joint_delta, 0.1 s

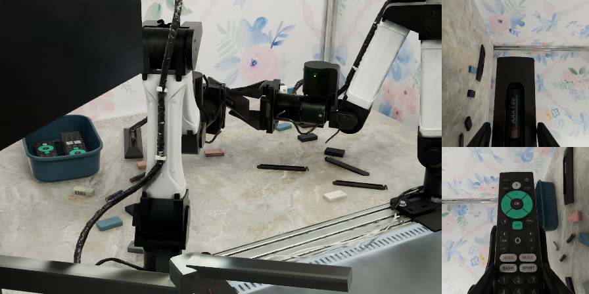R joints 45 96 26 70 0 90, 306 -2 169, 71 70 0, 0 0 -100, 44. L joints -34 100 32 68 16 -90, 346 13 169, 64 -77 -1, 1 0 100, 43. Camera -829 658 639, 80 -44 -40, -48 -88 1

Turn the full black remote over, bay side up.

R500500500499500500522 L500497504495500500486
